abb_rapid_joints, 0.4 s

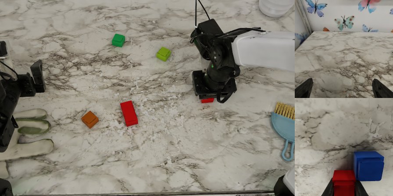R joints 25 103 61 -40 4 20, 305 -173 19, 16 1 -99, 8 -100 0, 31. L joints 2 82 12 54 0 0, 348 315 103, 96 2 -28, 2 -100 0, 91. Camera -115 1 697, 52 -1 -86, -2 -100 0
T_ROB_R: MoveAbsJ [25.2,102.6,60.7,-39.9,4.0,19.9], vmax, fine, tool0;
T_ROB_R: g_MoveTo 30.8;
T_ROB_L: MoveAbsJ [1.8,82.4,11.8,54.1,0.4,-0.4], vmax, fine, tool0;
T_ROB_L: g_MoveTo 91.0;

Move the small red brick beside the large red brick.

T_ROB_R: MoveAbsJ [27.8,102.3,63.4,-43.1,4.4,22.7], vmax, fine, tool0;
T_ROB_R: g_MoveTo 20.1;
